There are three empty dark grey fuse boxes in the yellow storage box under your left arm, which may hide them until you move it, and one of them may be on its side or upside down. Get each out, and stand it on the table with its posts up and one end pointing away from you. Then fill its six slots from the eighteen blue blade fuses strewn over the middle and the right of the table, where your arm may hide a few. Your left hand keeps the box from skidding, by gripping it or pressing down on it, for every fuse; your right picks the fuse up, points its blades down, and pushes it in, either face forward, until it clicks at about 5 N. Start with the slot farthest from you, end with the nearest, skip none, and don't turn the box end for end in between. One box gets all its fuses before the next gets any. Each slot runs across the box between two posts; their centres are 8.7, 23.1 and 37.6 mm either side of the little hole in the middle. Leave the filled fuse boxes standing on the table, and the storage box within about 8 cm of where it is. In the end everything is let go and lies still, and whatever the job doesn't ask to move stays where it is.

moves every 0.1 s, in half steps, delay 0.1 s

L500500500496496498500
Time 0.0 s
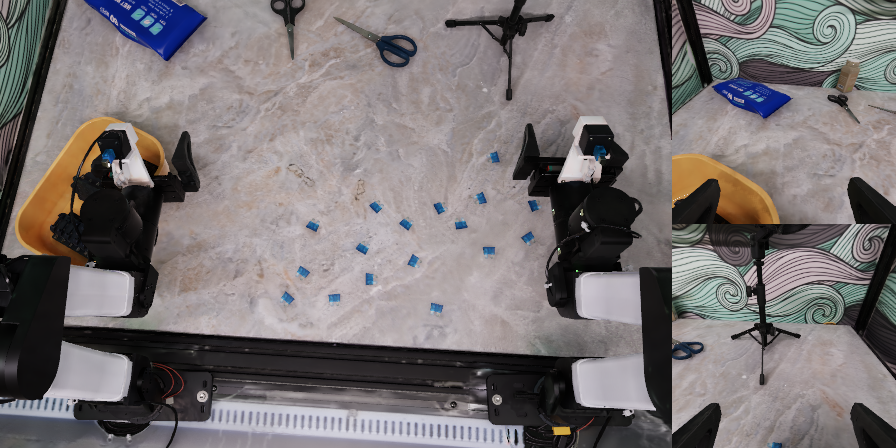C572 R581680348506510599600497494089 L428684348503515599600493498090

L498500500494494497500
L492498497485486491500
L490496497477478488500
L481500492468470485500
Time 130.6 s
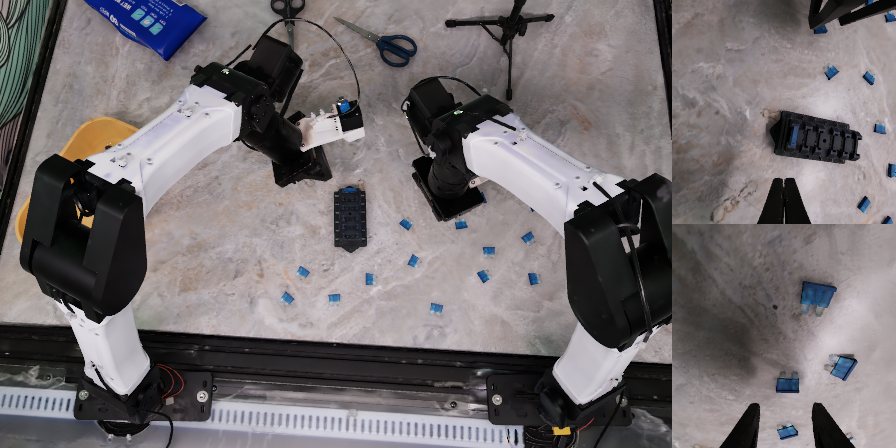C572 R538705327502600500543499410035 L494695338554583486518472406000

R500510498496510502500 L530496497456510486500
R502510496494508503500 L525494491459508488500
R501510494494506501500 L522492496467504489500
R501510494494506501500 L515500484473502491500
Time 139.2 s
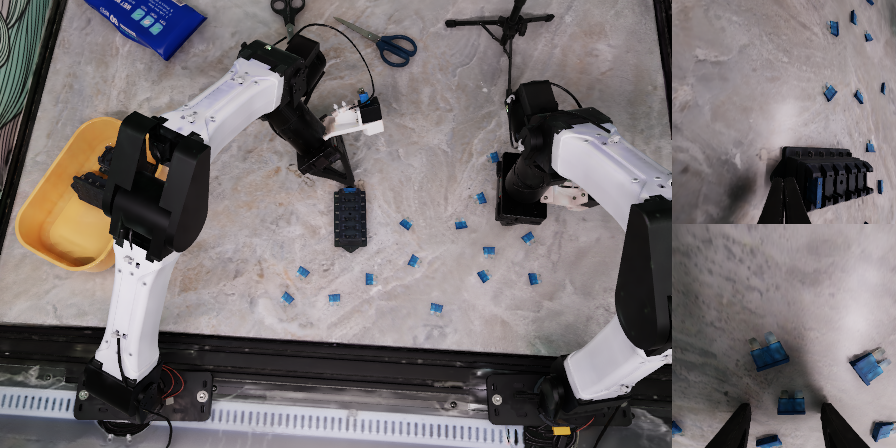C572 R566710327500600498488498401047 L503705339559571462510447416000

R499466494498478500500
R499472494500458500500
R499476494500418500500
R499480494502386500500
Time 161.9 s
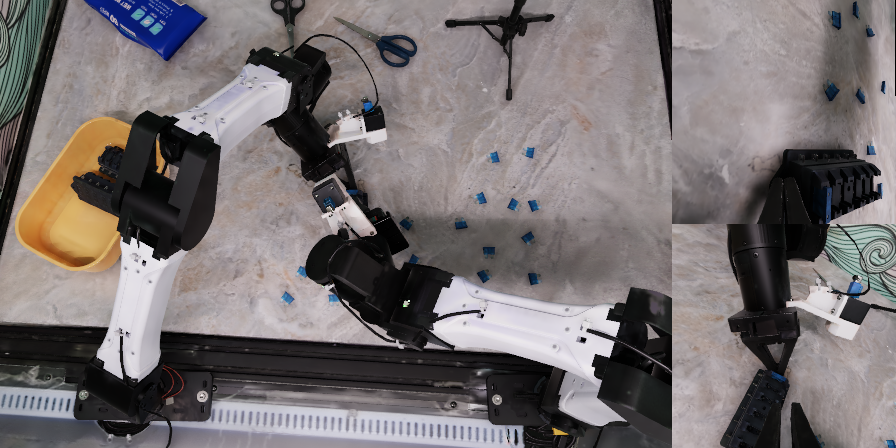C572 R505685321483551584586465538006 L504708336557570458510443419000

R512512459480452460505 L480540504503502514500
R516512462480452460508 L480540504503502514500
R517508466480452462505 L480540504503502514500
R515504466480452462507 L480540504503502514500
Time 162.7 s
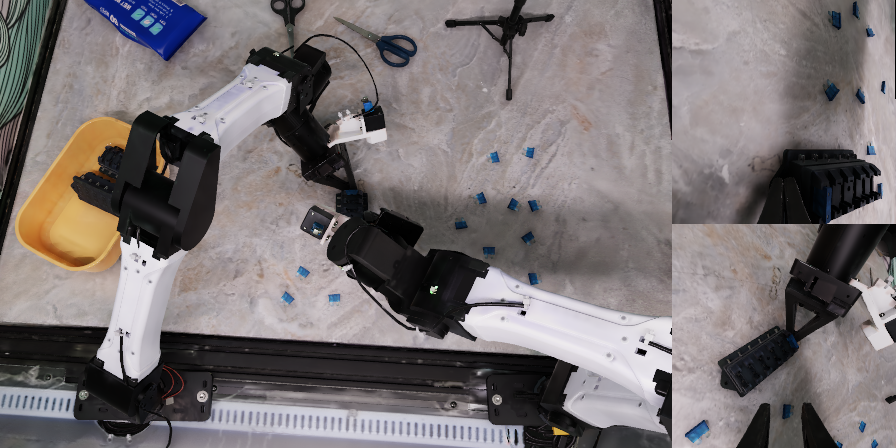C572 R509687314477572566545448573022 L504708336557570458510443419000

R518500474481450466505 L480540504503502514500
R518500474481450466507 L480540504503502514500
R520502474481450466505 L480540504503502514500
R518506476480452464506 L480540504503502514500
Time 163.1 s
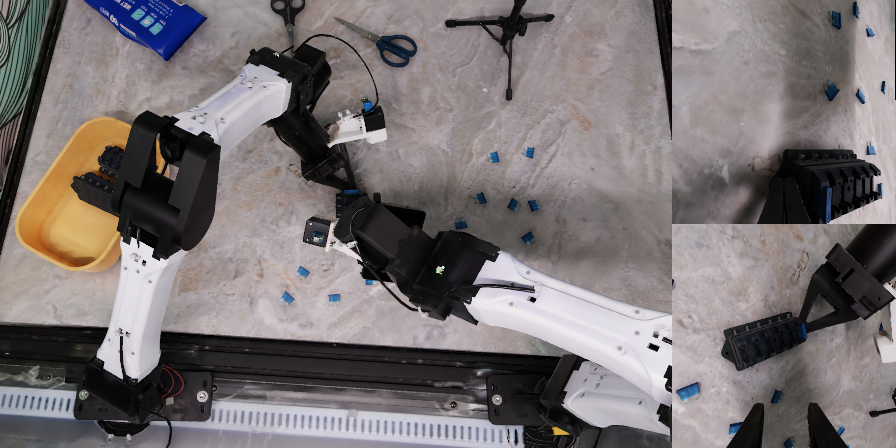C572 R512687314478580556520448583030 L504708336557570458510443419000

R520512476478452464500 L480540504503502514500
R522520478476452462500 L480540504503502514500
R526522479476452460500 L480540504503502514500
R526522481476452460500 L480540504503502514500
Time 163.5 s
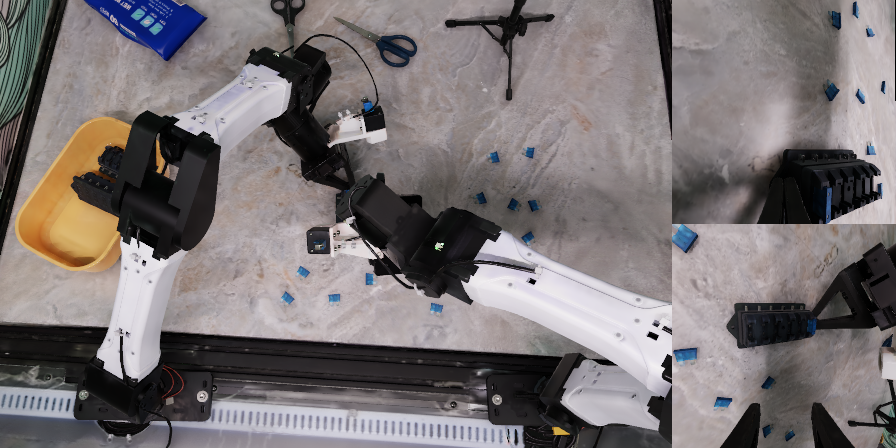C572 R514687315483587547494452587034 L504708336557570458510443419000

R526520481476452462500 L480540504503502514500
R526522483476452462500 L480540504503502514500
R528522483476452462500 L480540504503502514500
R527522485476452462500 L480540504503502514500
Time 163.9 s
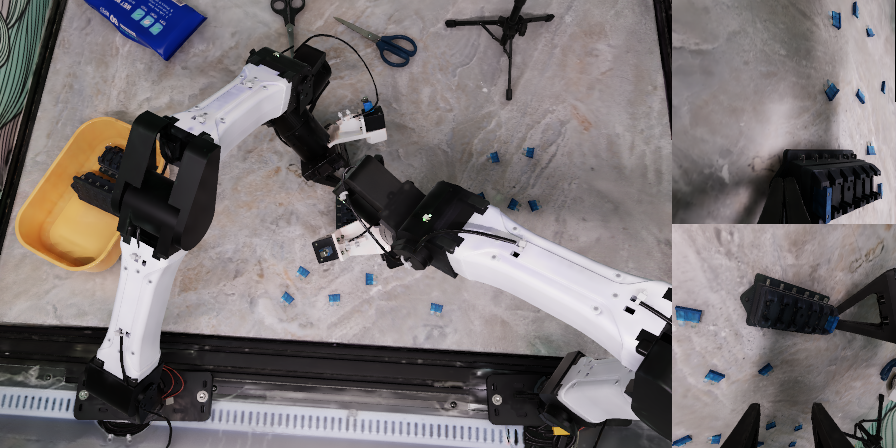C572 R517689316491592538467461586034 L504708336557570458510443419000

R529522487474452460500 L480540504503502514500
R527522489474454460500 L480540504503502514500
R529524491474454460500 L480540504503502514500
R531524491476456460500 L480540504503502514500
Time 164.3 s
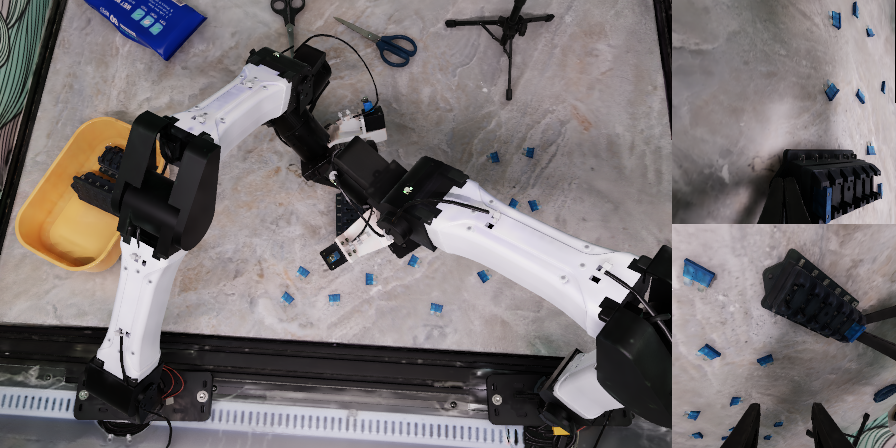C572 R519692319501595530444476579034 L504708336557570458510443419000

R533524493476456460500 L480540504503502514500
R531526493479464466500 L480540504503502514500
R527528489481470472500 L480540504503502514500
R524532484484480479500 L480540504503502514500
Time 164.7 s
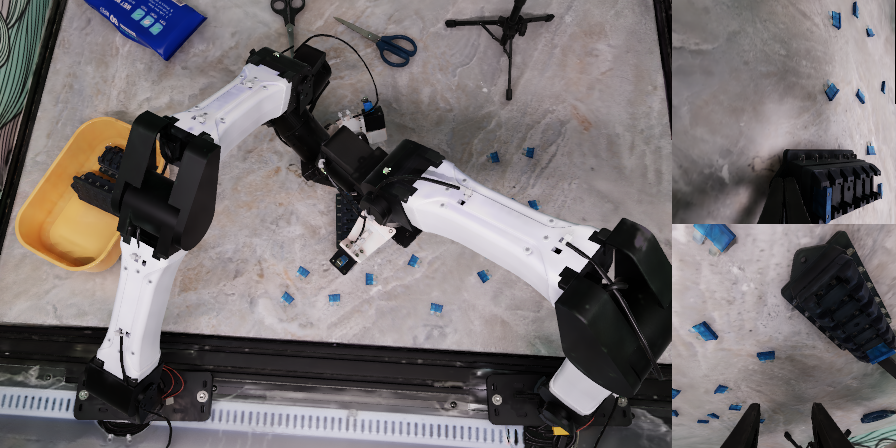C572 R521695322511596525428491568034 L504708336557570458510443419000

R520534480487488487500 L480540504503502514500
R516536480489494491500 L480540504503502514500
R516540478489496493500 L480540504503502514500
R516538478489498493500 L480540504503502514500
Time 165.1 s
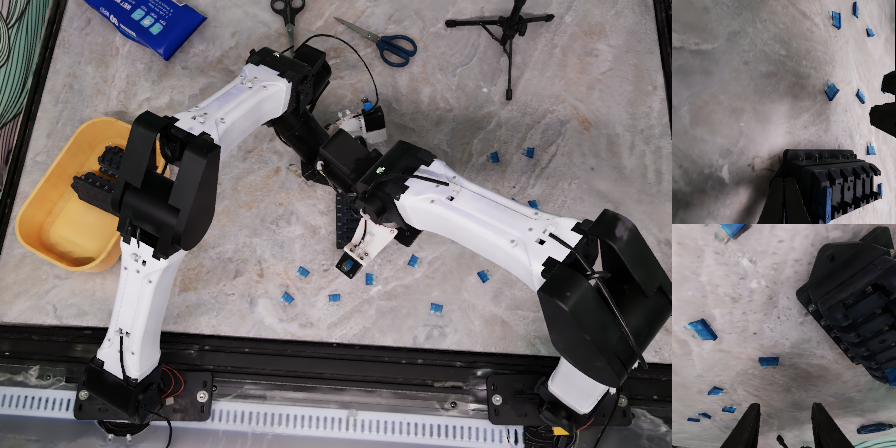C572 R522699322514596524423495564034 L504708336557570458510443419000

R516534478489498495500 L480540504503502514500
R514530479489500495500 L480540504503502514500
R516530478489500495500 L480540504503502514500
R516530476489500495500 L480540504503502514500
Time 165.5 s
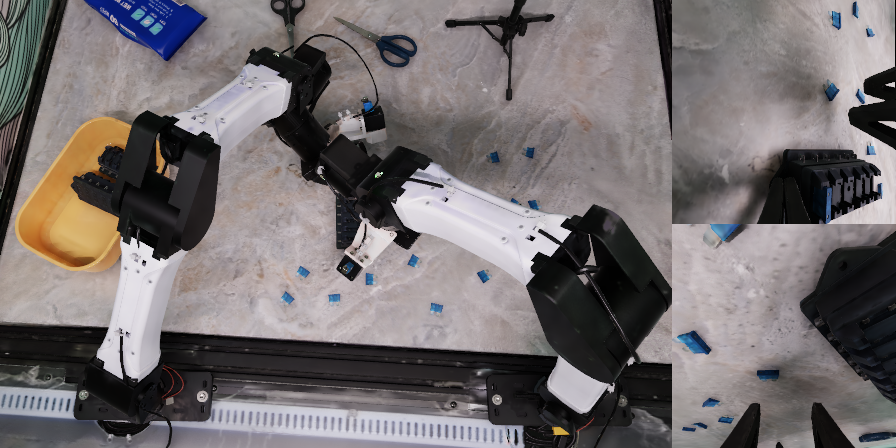C572 R522702322514596525423495564034 L504708336557570458510443419000

R518528476489500495500 L480540504503502514500
R516526476489500495500 L480540504503502514500
R516522476489500495500 L480540504503502514500
R518518476489500493500 L480540504503502514500
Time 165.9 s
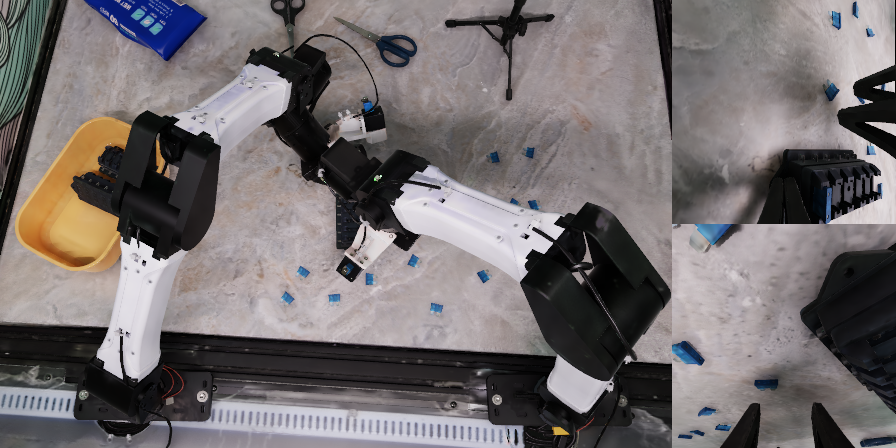C572 R521705322514596525423495564034 L504708336557570458510443419000

R518516474487500493500 L480540504503502514500
R518514474487500493500 L480540504503502514500
R518514474487500493500 L480540504503502514500
R518512474489500495500 L480540504503502514500
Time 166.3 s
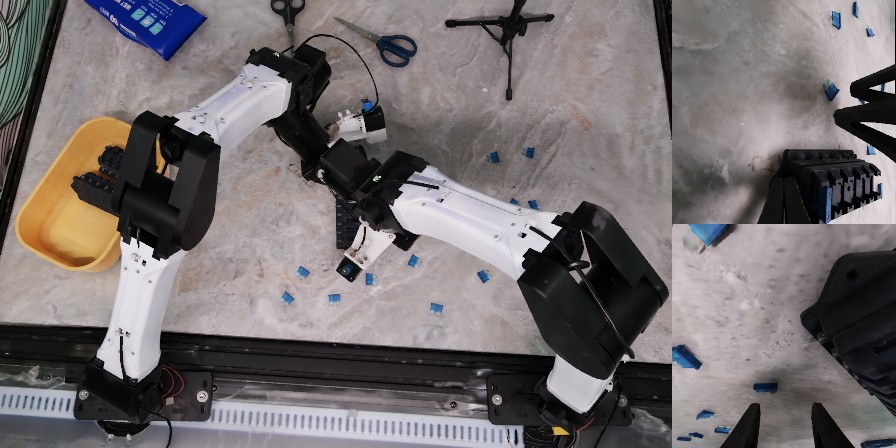C572 R522705322515596524423495564034 L504708336557570458510443419000

R514510479489500495500 L480540504503502514500
R509504485494500497500 L480540504503502514500
R501500494 L480540504503502514500
L480540504503502514500
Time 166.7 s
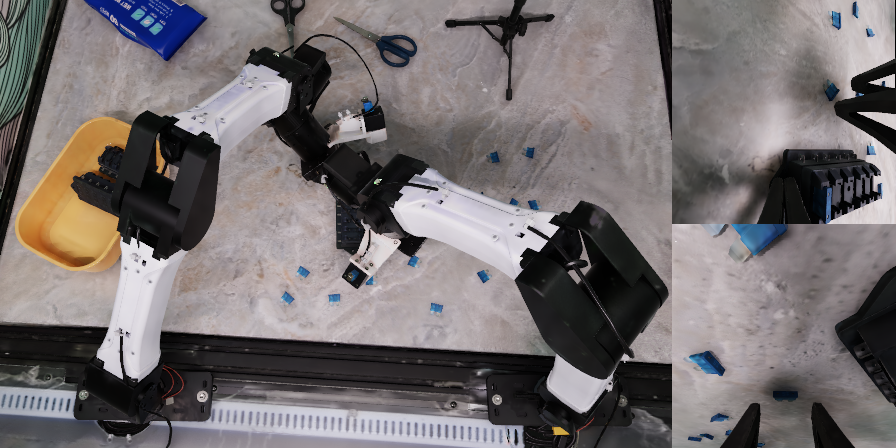C572 R524707320518596521423500564034 L504708336557570458510443419000

L480540504503502514500
L480540504503502514500
L480540504503502514500
L480540504503502514500
L480540504503502514500
L480540504503502514500
L480540504503502514500
L480540504503502514500
L480540504503502514500
L480540504503502514500
L480540504503502514500
L480540504503502514500
L480540504503502514500
L480540504503502514500
L480540504503502514500
R498500502 L480540504503502514500
R498502500 L480540504503502514500
R496508500 L480540504503502514500
R496512500 L480540504503502514500
R498516502 L480540504503502514500
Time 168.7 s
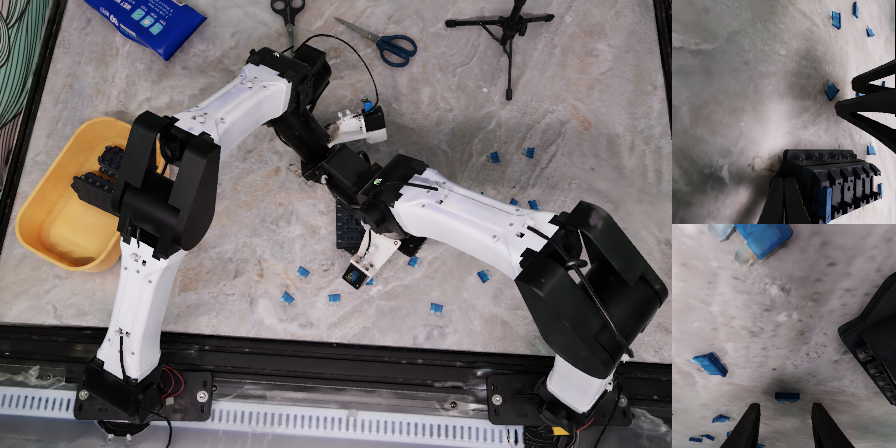C572 R524707319518596520423501564034 L504708336557570458510443419000

R500516502 L480540504503502514500
R502516500 L480540504503502514500
R502514498 L480540504503502514500
R504514496 L480540504503502514500
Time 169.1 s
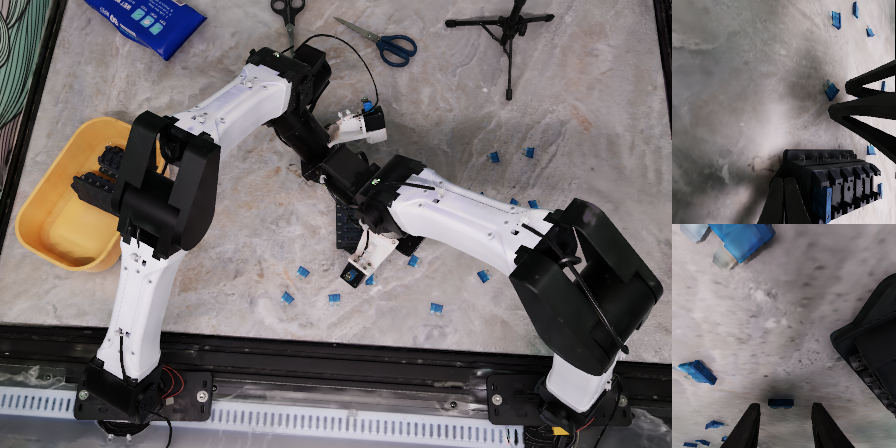C572 R523708320517596521423500564034 L504708336557570458510443419000

R505512493 L480540504503502514500
R507510493 L480540504503502514500
R507510493 L480540504503502514500
R507510493 L480540504503502514500
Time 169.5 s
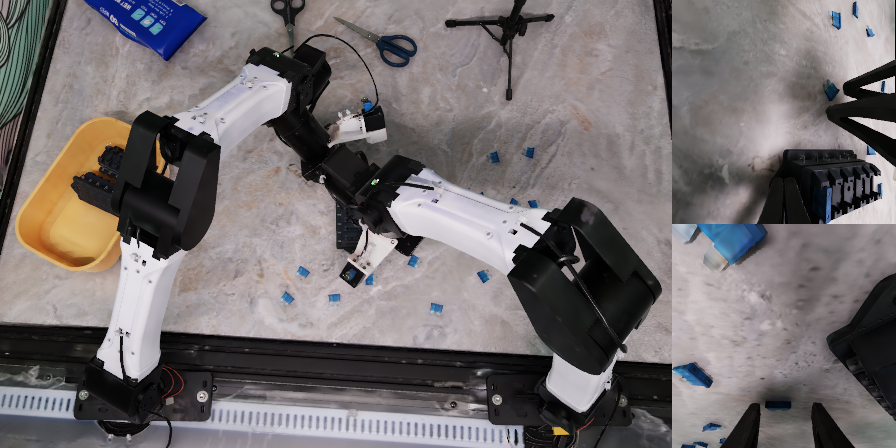C572 R523709320517596521423499564034 L504708336557570458510443419000

R505508493 L480540504503502514500
R504504498 L480540504503502514500
L480540504503502514500
L480540504503502514500
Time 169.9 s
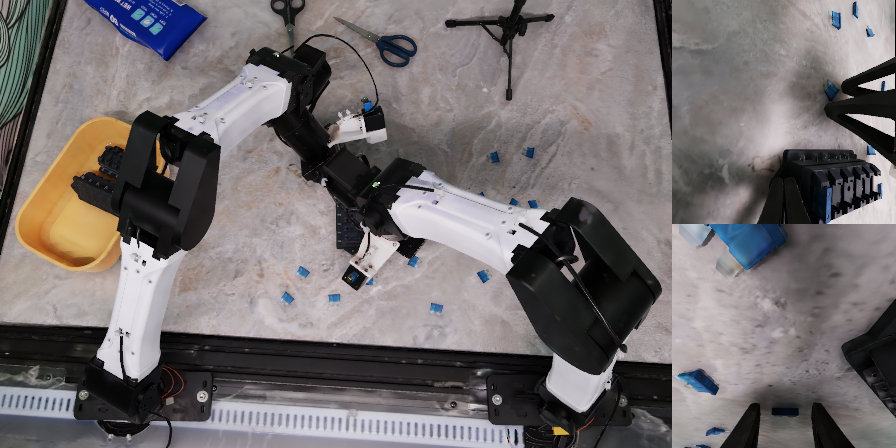C572 R524710320517596520423500564034 L504708336557570458510443419000

L480540504503502514500
R500500500500500500473 L480540504503502514500
R500500500500500500473 L480540504503502514500
R502500498498500500486 L480540504503502514500
R502500498498500500491 L480540504503502514500
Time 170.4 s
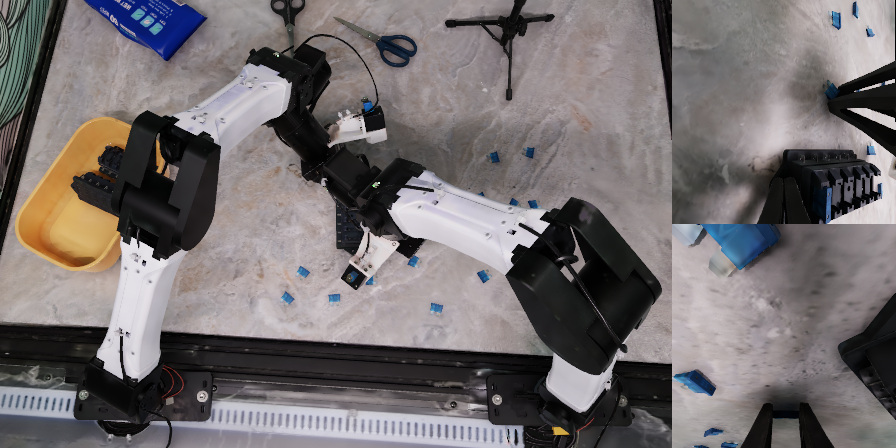C572 R524710320517596521423500564017 L504708336557570458510443419000

R502500498498500500491 L480540504503502514500
R502500496498500500491 L480540504503502514500
R502496496 L480540504503502514500
R502492496 L480540504503502514500
R502478496 L480540504503502514500
R502466496 L480540504503502514500
R502450496 L480540504503502514500
R496438502 L480540504503502514500
R493428507505500506490 L480540504503502514500
